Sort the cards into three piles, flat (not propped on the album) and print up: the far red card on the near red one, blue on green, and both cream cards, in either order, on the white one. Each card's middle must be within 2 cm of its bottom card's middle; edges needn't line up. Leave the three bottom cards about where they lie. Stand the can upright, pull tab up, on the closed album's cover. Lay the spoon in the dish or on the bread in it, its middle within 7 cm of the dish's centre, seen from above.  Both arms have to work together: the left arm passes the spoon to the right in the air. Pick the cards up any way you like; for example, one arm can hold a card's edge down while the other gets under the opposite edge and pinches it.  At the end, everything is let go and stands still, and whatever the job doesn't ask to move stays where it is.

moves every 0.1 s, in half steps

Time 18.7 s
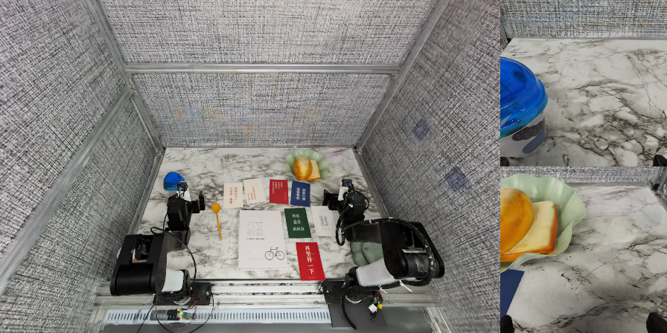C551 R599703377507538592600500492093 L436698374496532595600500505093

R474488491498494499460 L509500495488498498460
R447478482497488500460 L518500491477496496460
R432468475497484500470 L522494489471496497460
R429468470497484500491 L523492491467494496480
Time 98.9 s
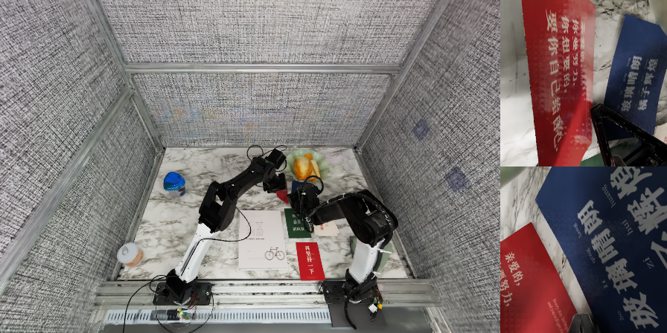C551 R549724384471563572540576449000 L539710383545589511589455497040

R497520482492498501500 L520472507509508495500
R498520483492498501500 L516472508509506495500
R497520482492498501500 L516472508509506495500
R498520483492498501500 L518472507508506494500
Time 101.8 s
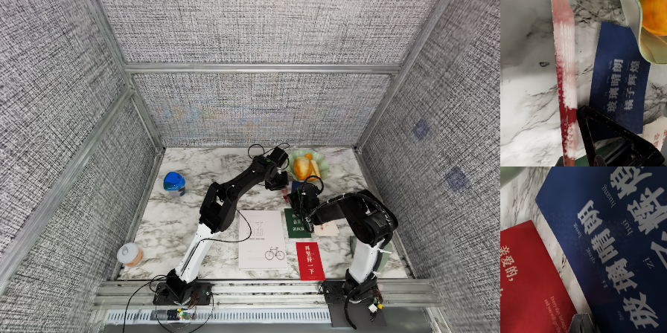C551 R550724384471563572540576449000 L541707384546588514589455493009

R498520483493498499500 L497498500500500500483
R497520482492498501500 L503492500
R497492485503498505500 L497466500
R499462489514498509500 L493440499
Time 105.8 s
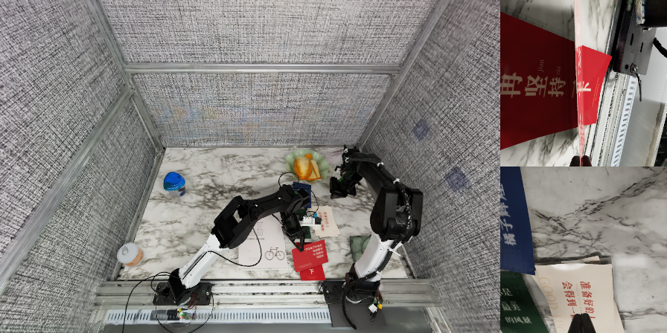C551 R593704368481598501596519479000 L551710314535565433519425437001

L503496490496502492500
L503494490495502493500
L501492493497502495500
L499490494
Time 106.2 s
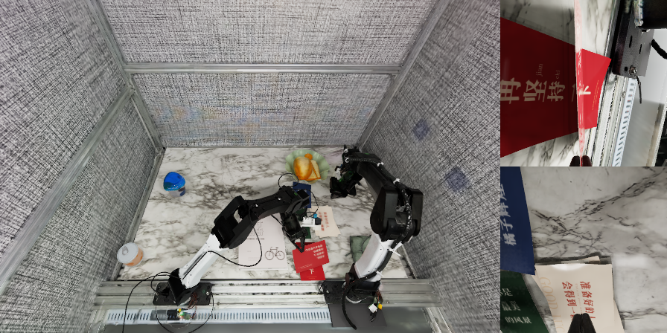C551 R593704368481598501596519479000 L552711313537564432518424438001

L498490493
L498490493
L498490493
L498488493
L498488493
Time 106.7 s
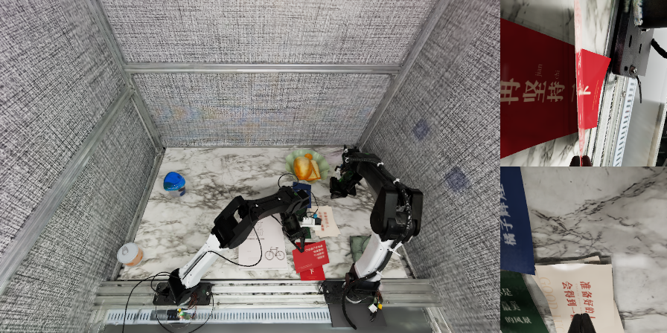C551 R593704368481598501596519479000 L552711313537564432517424438001

L498488493
L499488494
L500488497
L501488498
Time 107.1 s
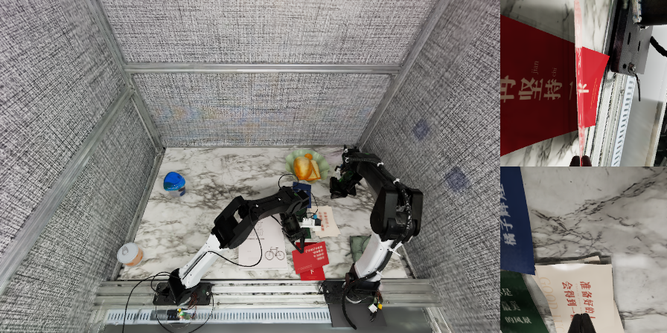C551 R593704368481598501596519479000 L551711312536563431517423438001

L502490501
L503490503
L503492503
L503492503
L503492503
L503492503
L503492503
L503494503
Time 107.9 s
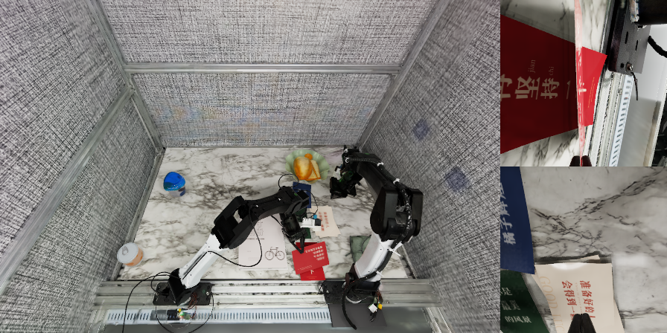C551 R593704368481598501596519479000 L551710312536563431517423439001

L503494503
L503496503
hold
hold
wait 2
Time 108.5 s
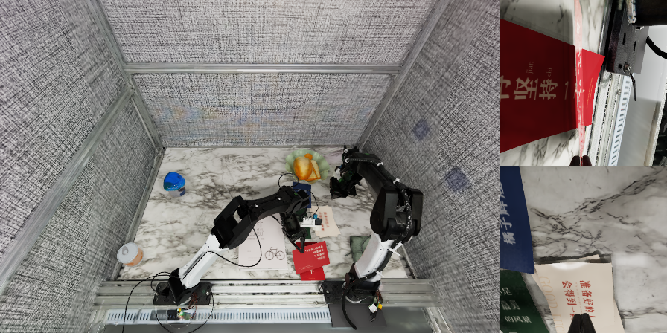C551 R593704368481598501596519479000 L551710312536563431516423438001

hold
hold
hold
L500516503504500501540
L499530504507500501540
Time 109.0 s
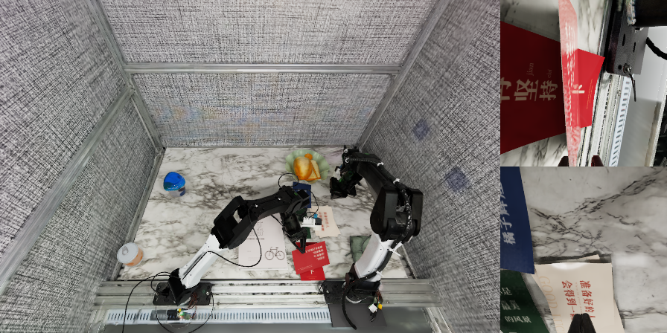C551 R593704368481598501596519479000 L552710313537563432515423438027

L495538512510500503526
L490546518512500507500
L486538530512500507500
L481534539511500509500
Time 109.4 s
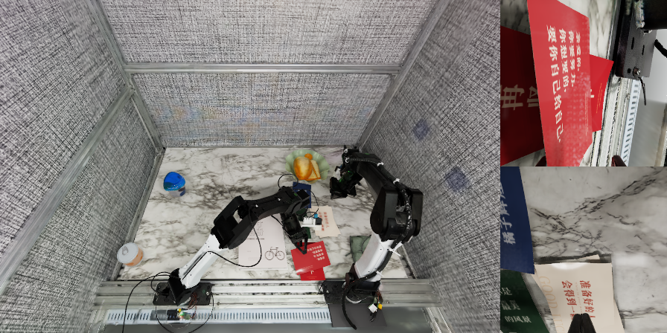C551 R593704368481598501596519479000 L552711314538565434514426435040

L479530545511500509500
L475528555509500510500
L473516545507500514500
L470504533503500515500
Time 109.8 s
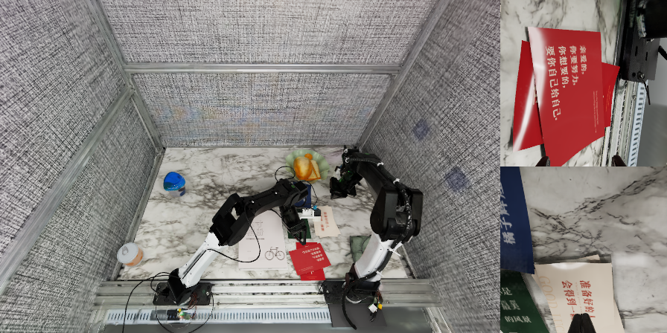C551 R593704368481598501596519479000 L552707322540568439513430430040

L470490524502500517500
L471478525502498517500
L481484544510484516500
L486500561519472518500
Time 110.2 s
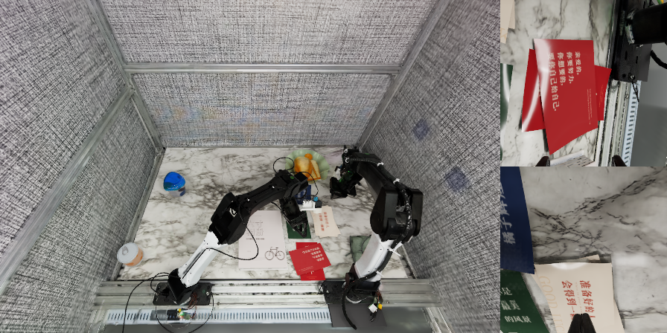C551 R593704368481598501596519479000 L552699327542571443515433428040

L491514573525462520500
L501508584533456517500
L508506590537454512500
L510510594539452512500
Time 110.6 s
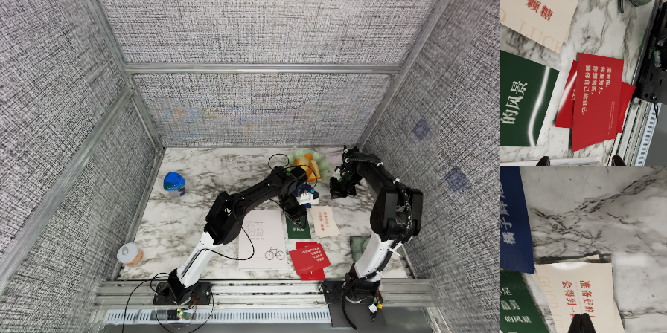C551 R593704368481598501596519479000 L552698335546579458530442424040

L512518598539450512500
L511524603541448510500
L511524603541448510500
L511520603542448509500
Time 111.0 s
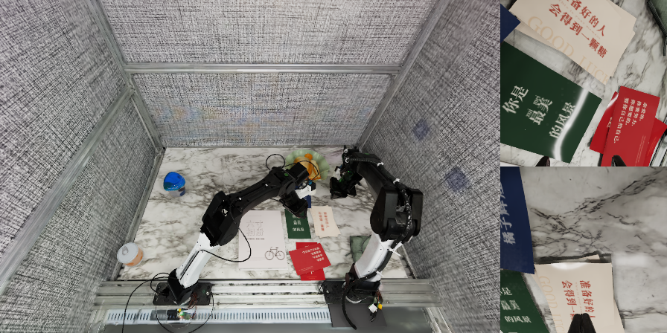C551 R593704368481598501596519479000 L554699347549586485550459424040

L514516605543448507500
L512516604543448507500
L512516604545448506500
L512520601545448506500
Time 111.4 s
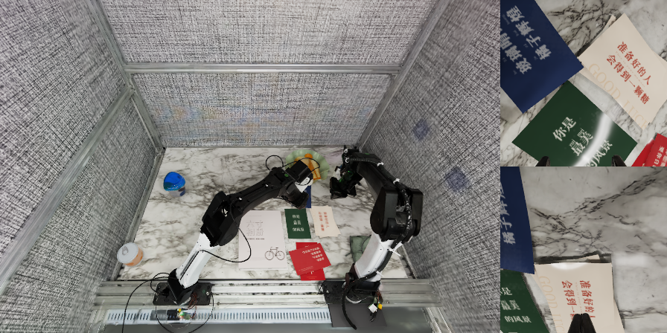C551 R593704368481598501596519479000 L556699360547587512567473430040

L513526600543448507500
L511534600543446507500
L511546603542446509500
L511556605542444509500
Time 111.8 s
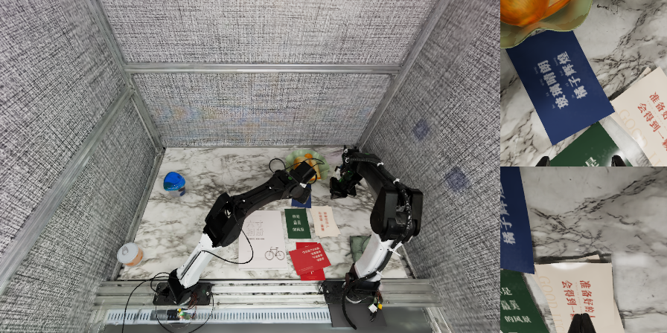C551 R593704368481598501596519479000 L558699371541584537580486442040

L508550582532458508500
L503548575530460507500
L502542569529462506500
L505540569530464504500
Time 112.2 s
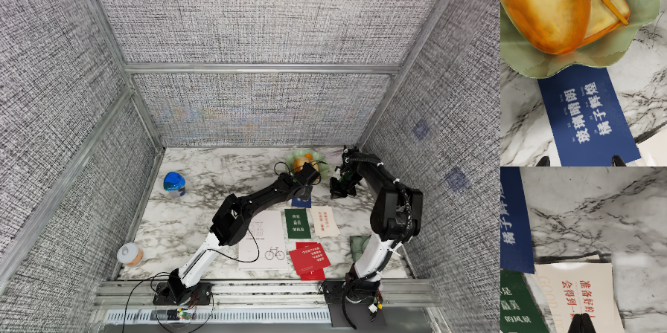C551 R593704368481598501596519479000 L560702380533579552588494453040

L502542557525470505500
L497550541518476507500
L497550534515480504500
L498550530513482503500
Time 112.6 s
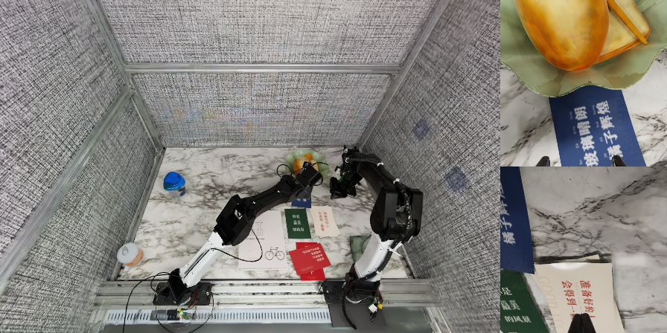C551 R593704368481598501596519479000 L560704384528576559591497460040

L498552527512484505500
L498556524511486506500
L496562523511486506500
L498558522511488506500
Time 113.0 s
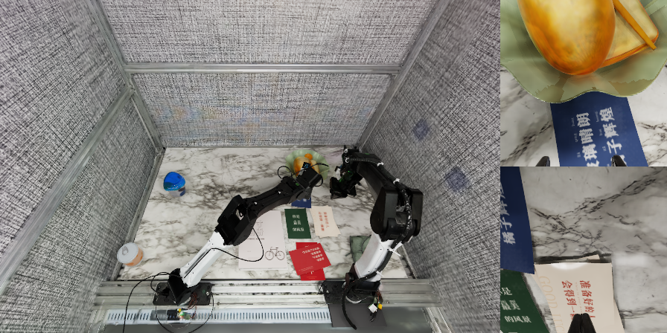C551 R593704368481598501596519479000 L561706386527574561592498462040

L497552519509488505500
L494550516508488506500
L494552513505490507500
L493552512505490507500
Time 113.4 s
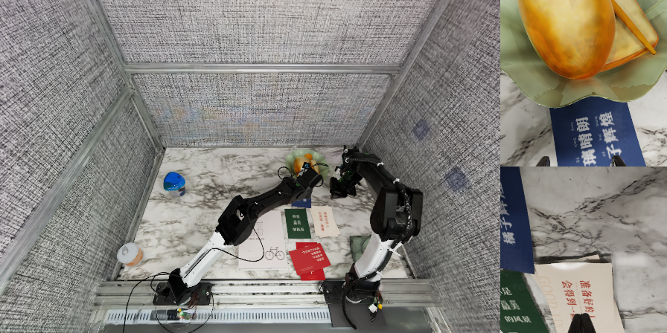C551 R593704368481598501596519479000 L561706386527573562593498462040

L493550512505490507500
L493548512505490507500
L491546511504492508500
L492532506502494507500
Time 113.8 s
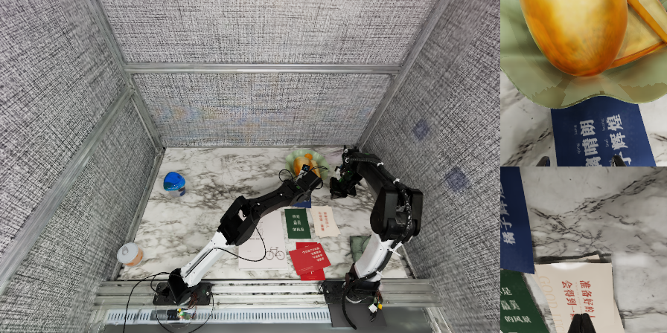C551 R593704368481598501596519479000 L561712387523573564594501465040

L495512503
L499496502
L500492500
L500494500
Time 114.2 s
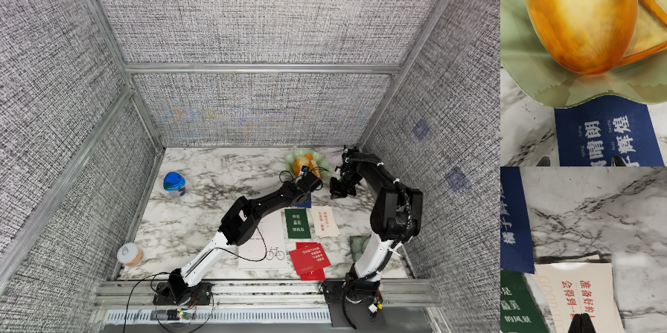C551 R593704368481598501596519479000 L560713388521573565594502467040

L500496500
L500496500
L501496498
L500496500
L500496500
L500496500
L500496500
L501512498501502496460
L501530498505502494460
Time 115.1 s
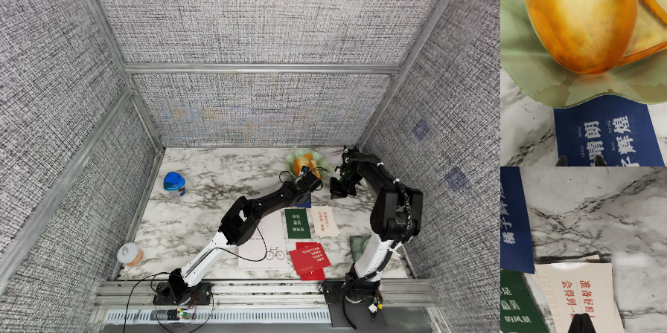C551 R593704368481598501596519479000 L560715388521573565594502467009

L501542498506500492483
L507526504510500488500
L518492510511500483500
L516492508510502485500
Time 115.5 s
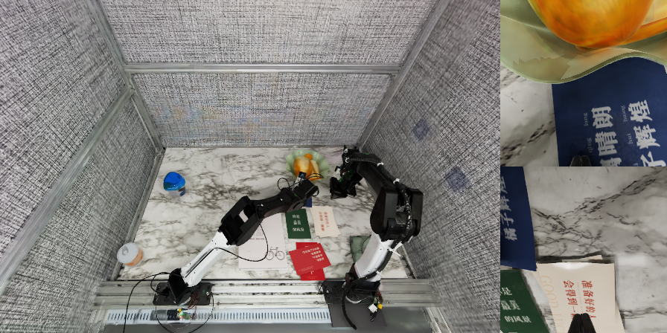C551 R593704368481598501596519479000 L559722388523571567594501467000

L509502502506502489500
L506508499506502492500
L503510497504502495500
L499516494
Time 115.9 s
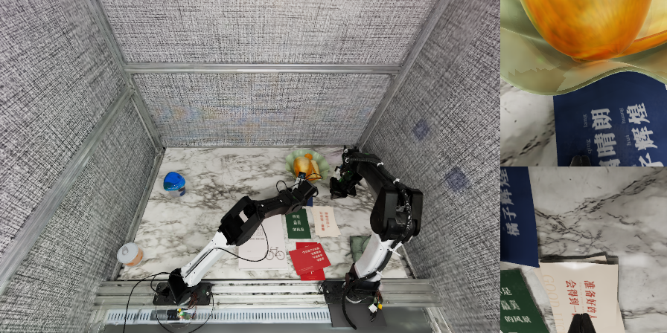C551 R593704368481598501596519479000 L561722389526566570595497468000

L496522492498502499500
L495528491498502499500
L493534489
L493534486496504505500
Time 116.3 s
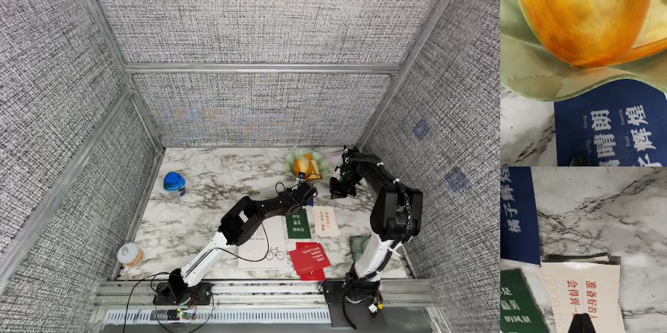C551 R593704368481598501596519479000 L562722390528563572595495468000

L490534484495504506500
L490534484494504508500
L488534483491504508500
L487534481490504509500
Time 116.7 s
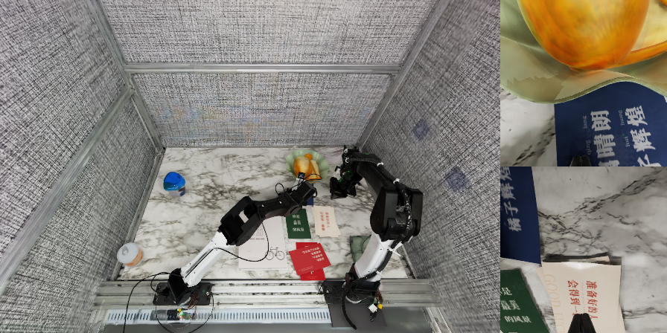C551 R593704368481598501596519479000 L562722390529562573595494468000

L487534481490504509500
L488534483490504509500
L487532484491502511500
L489530485492502509500
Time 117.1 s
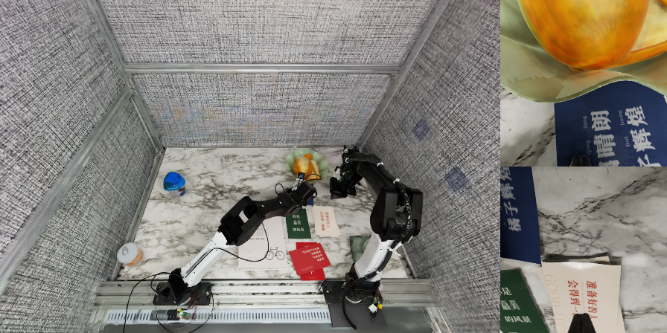C551 R593704368481598501596519479000 L562722390529561573594494468000

L489530485492502509500
L489528485492502509500
L489528488492502509500
L489528488492502509500
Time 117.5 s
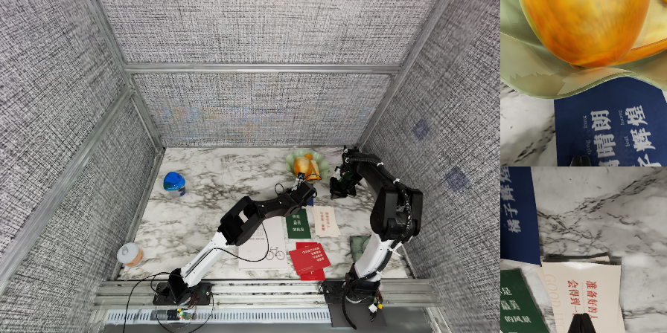C551 R593704368481598501596519479000 L561722390529562573594494468000

L491528490494502508500
L491526490494502508500
L492526491494502508500
L492526491494502508500
L492526491494502508500
L492526491494502508500
L492526491494502508500
L492526491494502508500
L492526491494502508500
L492526491494502508500
R487498503500500500540 L477528496494502508500
R475496505500500500540 L465528502494502508500
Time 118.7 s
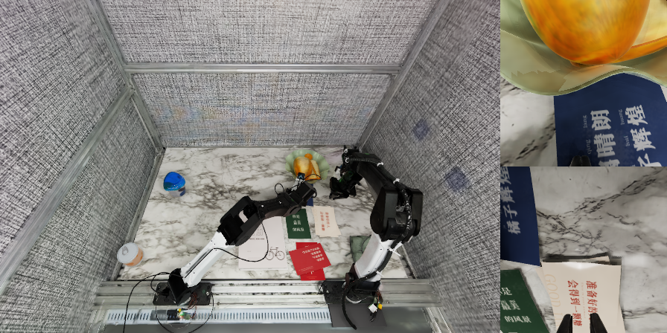C551 R593704368481598501596519479025 L561722389529563572594494467000

R464494509500502500527 L451528509495502506500
R459492512 L449528515496502507500
R456488515 L441528524498500506500
R459484518 L434528529498496506500
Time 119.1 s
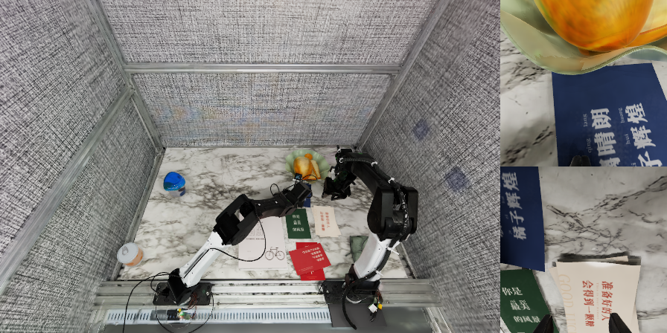C551 R587704369481598499596519479039 L557722388532564570593494463000

R459484518 L426528530498494509500
R458486517 L423528530498494509500
R459488515 L420528527498494509500
R459490515 L420528524498494509500
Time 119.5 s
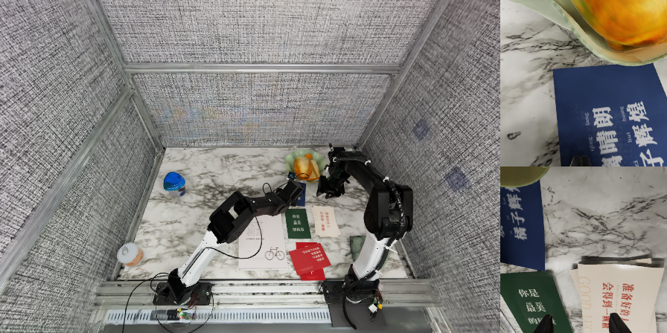C551 R581704370481598500596519479039 L550722389533564570593493463000

R458490517 L421528520497492510500
R458488517 L422528519497492510500
R458488517 L422528516497492510500
R458488517504502501500 L419528516498494512500
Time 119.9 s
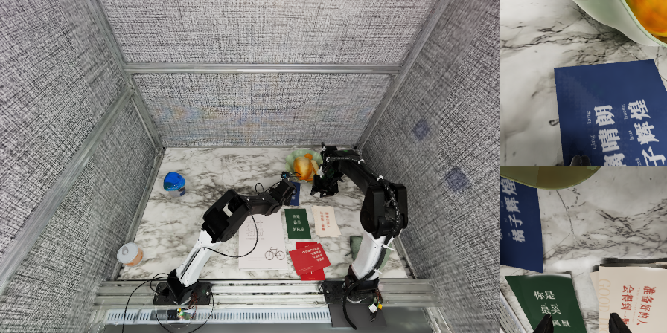C551 R575704372481598499596519479039 L542722390532565569593494463000

R458492517 L419528516498494512500
R456494518 L419528516497492510500
R456494521 L420528514497492510500
R455492523 L420528514495492512500
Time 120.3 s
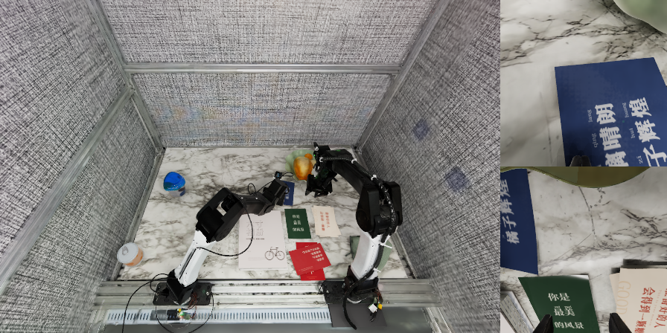C551 R569705372481598498596518480039 L535722390532565569593494463000

R455492523506504502500 L419530513495492512500
R455492523506504502500 L417530512495492512500
R455494523506504502500 L416530511495492512500
R454494524506504502500 L417530509495492512500
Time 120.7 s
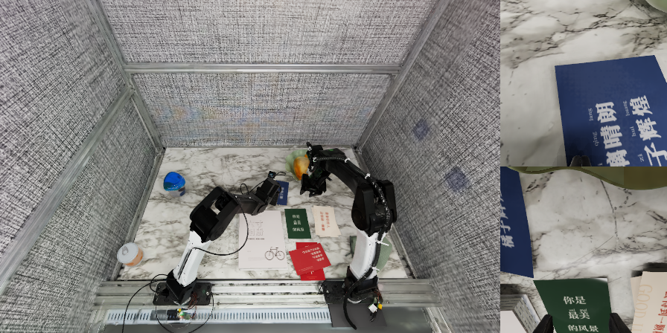C551 R564705373481598498596518479039 L528722390531565569593495463000

R453494526506502502500 L419530510495492512500
R453494526506502502500 L417530509495492512500
R452494523506502502500 L428508508490492515500
R454496521506502502500 L440488507485492518500
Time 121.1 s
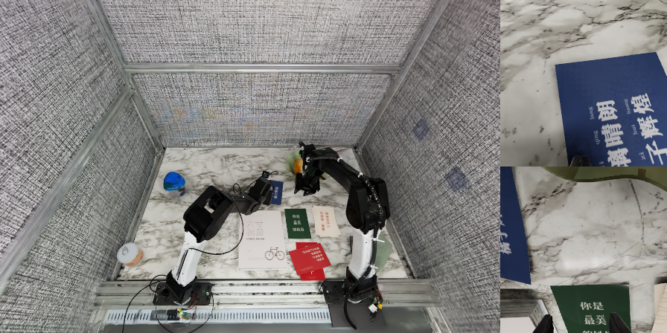C551 R557706375481598498596519479039 L520722390530568567593496463000

R454496521506504502500 L454466508481492523500
R452496523507504501500 L465442510479494522500
R452496523507504501500 L476418514483494517500
R452498523507502501500 L483396520488494511500
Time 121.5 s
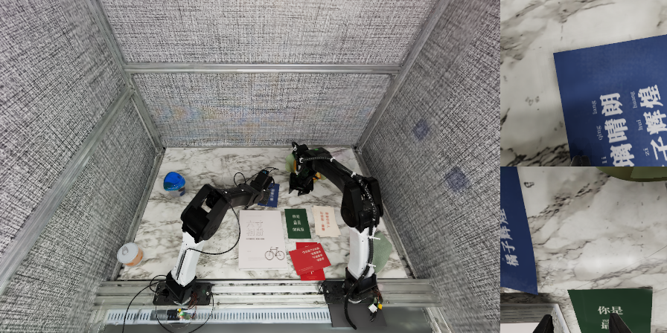C551 R551707376480598497596519479039 L515723386518583552593503463000

R455500523507502501500 L490386528495486491500
R457500524507502501500 L498376543504476470500
R455500523507504501500 L502382551513468453500
R454500524507504501500 L510386560520462441500
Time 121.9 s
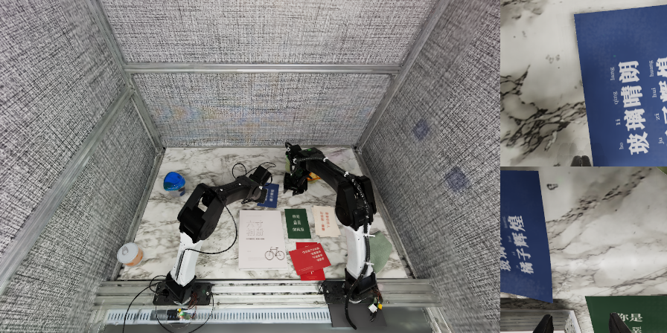C551 R545709378480598497596519479039 L510720381515591539596497471000

R455500523507502501500 L516390565525460435500
R455502523507502501500 L519398568528460432500
R458502522507502501500 L524396574529460431500
R458504522507502501500 L527390580533458429500
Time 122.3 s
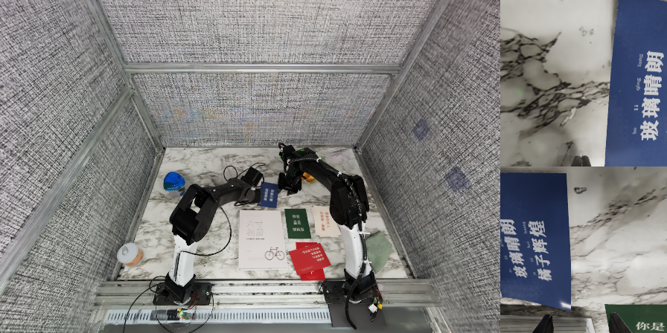C551 R540711379480598497596519479039 L506721378523591536597481487000

R468500520507502501500 L533384585539468441500
R479496516507502501500 L538382589542478452500
R487492515507502501500 L540380590543484463500
R490490515507502501500 L535384589544488469500
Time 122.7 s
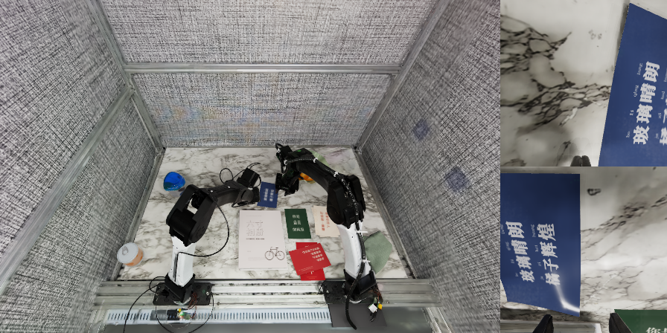C551 R538712379480598497596519479039 L507721378530588537595468499000

R490490515507502501500 L529386587543490473500
R490490515507502501500 L528386586545490475500
R480496515507502501500 L524394580541482464500
R471506513 L519412568533474454500
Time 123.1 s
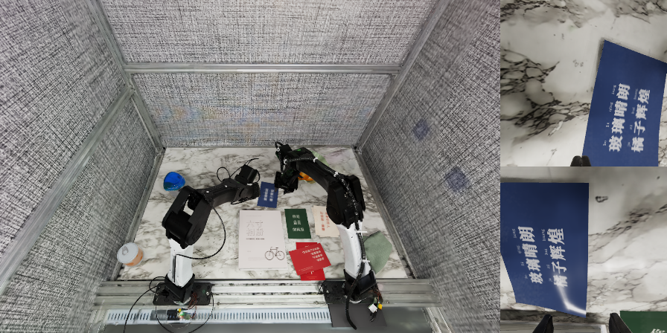C551 R537711381479598499596520478039 L507714382534583543593462500000

R465514510 L510442550521470450500
R467518509 L504474529509470448500
R474518509 L505484522505472447500
R482514509 L509478523506472443500
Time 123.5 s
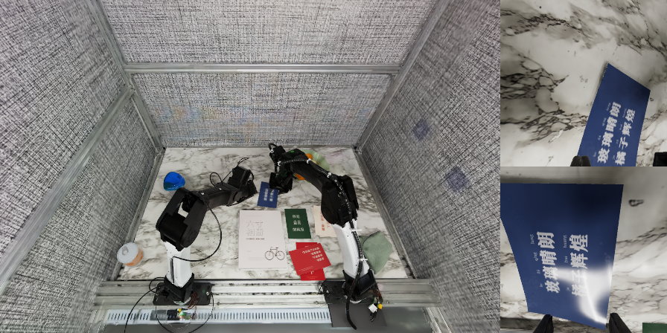C551 R531714382479598499596520479039 L505713384541575551581444517000

R488514508 L511468527509470442500
R492516506 L513464529510470441500
R495516506 L513476529514474446500
R496516505 L513488529514478452500
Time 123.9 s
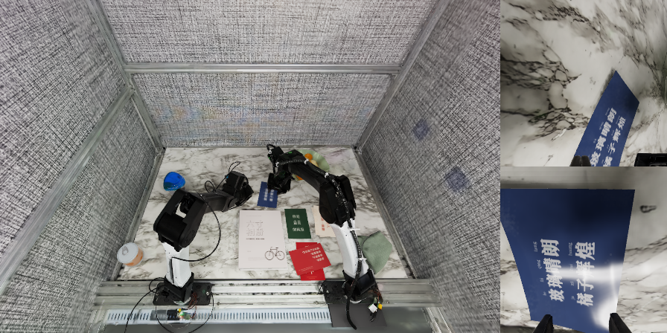C551 R529715383479598500595521478039 L503715384548568555564429531000

R497514503 L514492530515484460500
R499516502 L516496531516490472500
R500516497 L515506528515494482500
R501516496 L513514521513498487500
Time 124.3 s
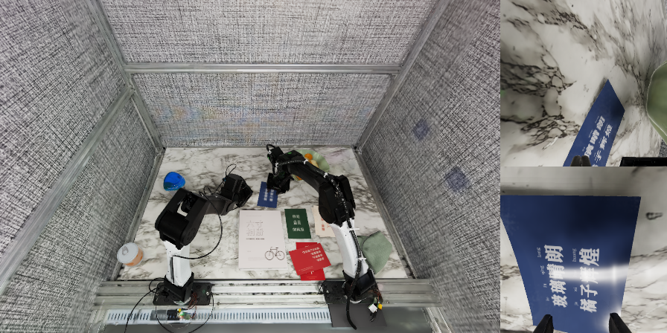C551 R529716384478598501595521478039 L504715386552562559554423534000

R503516497 L512518517512500492500
R502516494 L510518516511500493500
R502518494 L508518515512500495500
R504518493 L507518514512502495500
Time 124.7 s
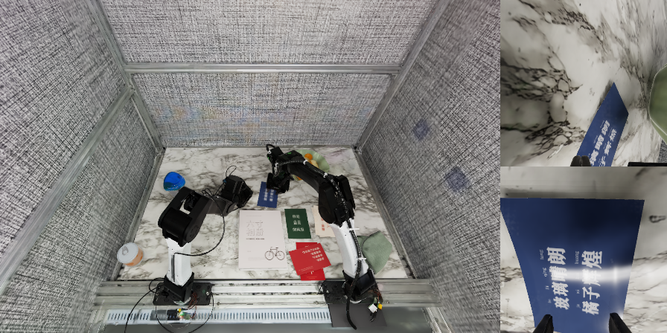C551 R528716384478598502595522478039 L504718386552561560552422534000

R504518493 L508514512512502495500
R504516493 L507508514511502496500
R506516492 L507502514511502496500
R506516492 L507502514511502496500
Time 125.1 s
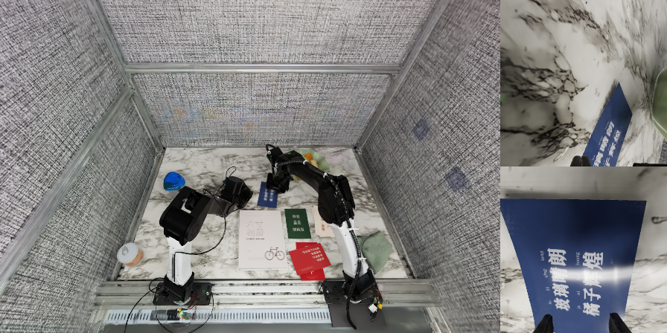C551 R528717384478598502595522479039 L504719386552560560552422534000

R506516492 L507502514511502496500
R505512494 L507502514511502496500
R501508496 L505500512511500496500
R500502497 L507494511511500496500
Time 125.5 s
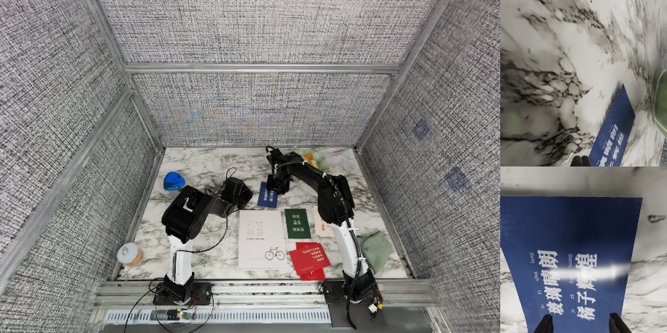C551 R529719383479598500596520478039 L504720387553560560552421533000

L505488509508500496500
L504488508507500498500
L503492505
L500496503
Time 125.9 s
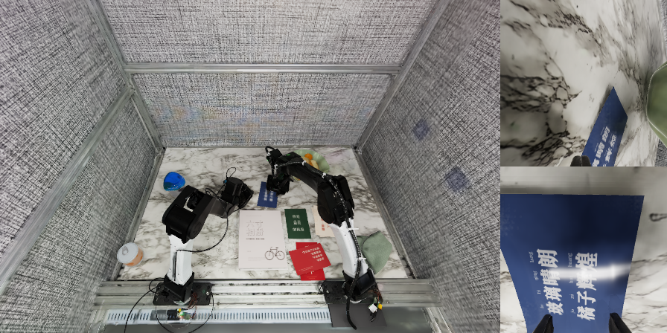C551 R529719383480598500596520478039 L505719388554556563550419530000

hold
hold
hold
R507486495496494502500 L505492497507506495500
R510472491493490502500 L509482492514510493500
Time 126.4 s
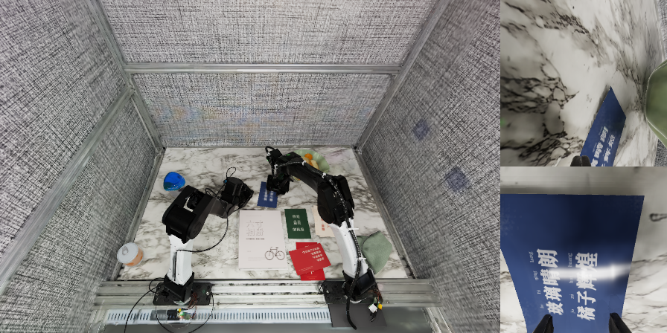C551 R529719383480598500596520479039 L505718388555555563550418528000

R517464486490482502500 L512474489519516490500
R520458483487478503500 L515470489522518489500
R525476482486478504500 L519472490516522493500
R528498479483478504500 L525480489511524496500
